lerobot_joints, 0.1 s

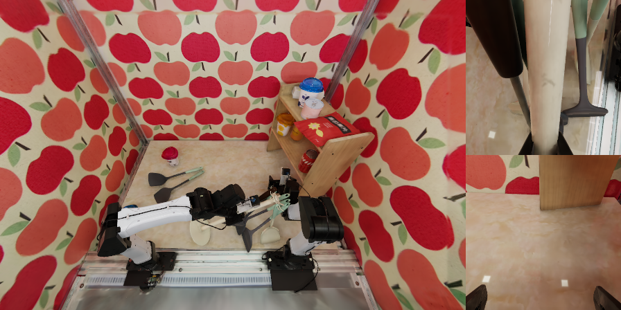R joints -3 91 17 55 -3 -1, 379 -307 99, 95 3 -32, 3 -100 -2, 91. L joints -70 91 80 -43 0 10, 143 -94 211, 21 -56 -80, -97 -20 -11, 18. Camera -129 -48 903, 64 -1 -77, -1 -100 0
{"right_j1.pos": -2.8, "right_j2.pos": 91.1, "right_j3.pos": 17.0, "right_j4.pos": 55.2, "right_j5.pos": -3.1, "right_j6.pos": -0.6, "right_grip.pos": 100, "left_j1.pos": -69.5, "left_j2.pos": 91.4, "left_j3.pos": 80.4, "left_j4.pos": -42.8, "left_j5.pos": -0.4, "left_j6.pos": 9.8, "left_grip.pos": 20}

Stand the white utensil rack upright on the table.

{"right_j1.pos": -2.8, "right_j2.pos": 91.1, "right_j3.pos": 17.0, "right_j4.pos": 55.2, "right_j5.pos": -3.1, "right_j6.pos": -0.6, "right_grip.pos": 100, "left_j1.pos": -67.9, "left_j2.pos": 86.9, "left_j3.pos": 80.2, "left_j4.pos": -37.8, "left_j5.pos": -0.3, "left_j6.pos": 8.8, "left_grip.pos": 0}
